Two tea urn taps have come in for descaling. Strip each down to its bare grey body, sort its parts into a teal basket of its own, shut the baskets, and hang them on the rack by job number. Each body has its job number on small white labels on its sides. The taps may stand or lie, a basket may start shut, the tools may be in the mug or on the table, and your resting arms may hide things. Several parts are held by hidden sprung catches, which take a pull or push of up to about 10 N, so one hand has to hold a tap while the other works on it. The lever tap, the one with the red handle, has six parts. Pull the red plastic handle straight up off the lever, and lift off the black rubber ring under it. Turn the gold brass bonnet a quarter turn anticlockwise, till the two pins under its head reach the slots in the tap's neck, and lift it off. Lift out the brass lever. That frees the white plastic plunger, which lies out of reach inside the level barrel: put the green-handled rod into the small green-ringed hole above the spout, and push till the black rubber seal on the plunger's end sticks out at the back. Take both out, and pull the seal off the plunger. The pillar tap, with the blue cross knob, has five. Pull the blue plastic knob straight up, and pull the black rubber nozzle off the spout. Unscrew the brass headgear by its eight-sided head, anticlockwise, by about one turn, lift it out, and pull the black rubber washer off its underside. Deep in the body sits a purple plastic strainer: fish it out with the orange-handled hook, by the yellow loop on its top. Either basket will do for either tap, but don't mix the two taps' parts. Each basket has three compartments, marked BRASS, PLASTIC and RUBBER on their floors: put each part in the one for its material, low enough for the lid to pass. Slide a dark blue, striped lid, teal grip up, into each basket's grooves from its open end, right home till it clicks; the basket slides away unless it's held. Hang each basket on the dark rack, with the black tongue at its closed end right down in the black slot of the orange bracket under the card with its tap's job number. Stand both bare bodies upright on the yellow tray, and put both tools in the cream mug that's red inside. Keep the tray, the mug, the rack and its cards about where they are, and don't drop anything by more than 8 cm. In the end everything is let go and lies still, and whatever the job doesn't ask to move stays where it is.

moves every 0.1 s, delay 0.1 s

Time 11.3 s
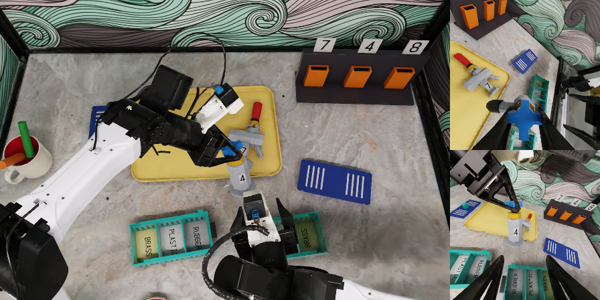C564 R516675306493540592596479517067 L506674333579561499537451421041

R505500500503502497500 L516475484498513489490
R505500500503502497500 L516475485498513489490
R504500501502502498500 L516476485498513489490
R503501501 L516477484498512489490
L515477483498512490490
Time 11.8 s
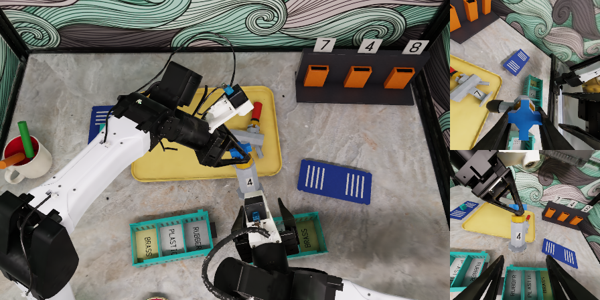C564 R517675306495537593596478515067 L510673331582557490526448419041

L515477484497511490490
L512477486498509490490
L509478487498508491490
L507479488498506492490
L506479489498506493490
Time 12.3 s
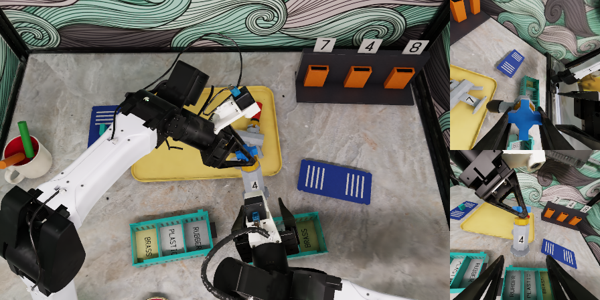C564 R517675307495537593596477514067 L512672329582554484519447418041

L506479490498505493490
L506479490498505492490
L506481491498504493490
L504486492498504495490
L503489495499502496490
